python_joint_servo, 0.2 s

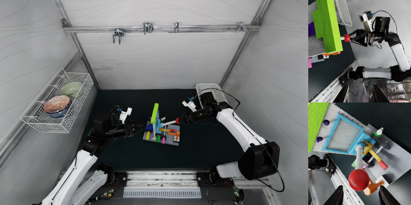R joints 13 81 69 -57 -45 -2, 269 -124 217, 11 75 -65, 44 -63 -64, 48. L joints -20 42 44 -22 51 -54, 176 101 307, 30 -93 -21, -27 -30 92, 36. Camera -134 37 862, 65 1 -76, 0 -100 -1
right.servo_j([0.230, 1.410, 1.208, -0.992, -0.785, -0.030])
right.gripper.move(0.048)
left.servo_j([-0.358, 0.732, 0.761, -0.384, 0.891, -0.946])
left.gripper.move(0.036)

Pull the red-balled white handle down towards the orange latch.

right.servo_j([0.224, 1.392, 1.216, -0.994, -0.791, -0.038])
right.gripper.move(0.049)
